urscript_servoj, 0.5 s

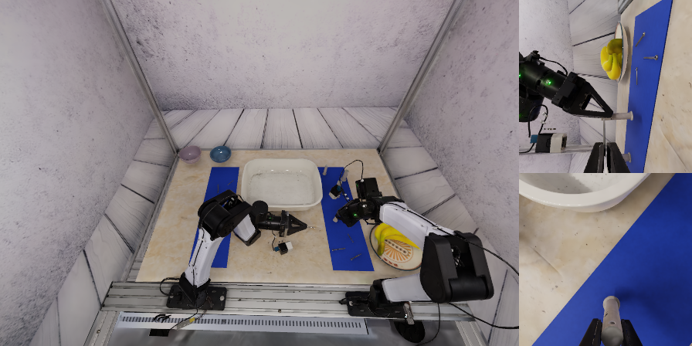R joints 7 80 46 -31 -15 -29, 301 -226 78, 37 31 -88, 64 -77 0, 13. L joints -39 125 41 80 54 92, 242 -73 88, -8 -100 -5, -1 5 -100, 2. Camera -157 50 862, 65 6 -76, 4 -100 -4
servoj([0.1189, 1.4004, 0.7950, -0.5459, -0.2705, -0.5089]) # right
rq_move(217) # right
servoj([-0.6831, 2.1854, 0.7216, 1.3925, 0.9492, 1.6085]) # left
rq_move(249) # left

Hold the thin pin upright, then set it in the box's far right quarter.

servoj([0.0829, 1.3041, 0.7728, -0.7090, -0.3937, -0.7962]) # right
rq_move(255) # right
servoj([-0.8016, 2.3305, 0.8444, 1.4465, 0.8433, 1.5793]) # left
rq_move(255) # left
